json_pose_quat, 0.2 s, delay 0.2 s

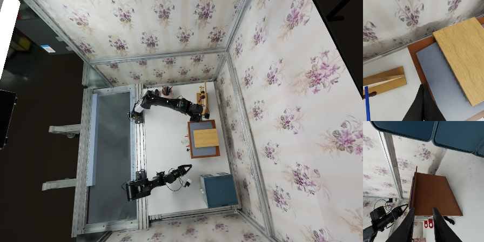R 408 -208 147, 93 35 -11, -4 -20 -98, 31. L 529 126 207, 57 -25 -79, -40 -92 0, 0. Camera 352 -168 1279, 3 27 -96, 99 -11 0
{"right": {"position": [0.408, -0.208, 0.147], "rotation": [0.514, -0.646, 0.368, -0.427], "gripper": 0.031}, "left": {"position": [0.529, 0.126, 0.207], "rotation": [0.067, 0.926, -0.191, 0.319], "gripper": 0.000}}

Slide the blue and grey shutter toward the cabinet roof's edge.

{"right": {"position": [0.399, -0.202, 0.168], "rotation": [0.558, -0.593, 0.398, -0.423]}, "left": {"position": [0.529, 0.126, 0.206]}}
